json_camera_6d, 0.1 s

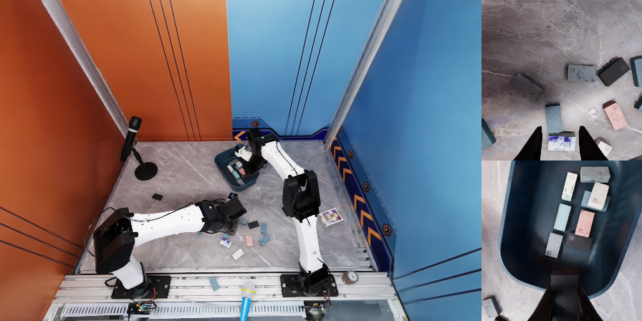R 41 51 952, -25 48 84, 68 -53 50, 23. L -48 259 823, 17 35 92, 93 24 -26, 37. Camera 874, -1 -64 -76
{"right": {"position": [0.041, 0.051, 0.952], "rotation": [-0.690, -0.697, 0.195, 0.680, -0.533, 0.504], "gripper": 0.023}, "left": {"position": [-0.048, 0.259, 0.823], "rotation": [0.316, -0.905, 0.286, 0.934, 0.244, -0.261], "gripper": 0.037}}

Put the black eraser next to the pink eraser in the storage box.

{"right": {"position": [0.033, 0.032, 0.986], "rotation": [-0.498, -0.828, 0.258, 0.847, -0.401, 0.348], "gripper": 0.011}, "left": {"position": [-0.062, 0.290, 0.834], "rotation": [0.246, -0.910, 0.334, 0.966, 0.200, -0.166], "gripper": 0.038}}
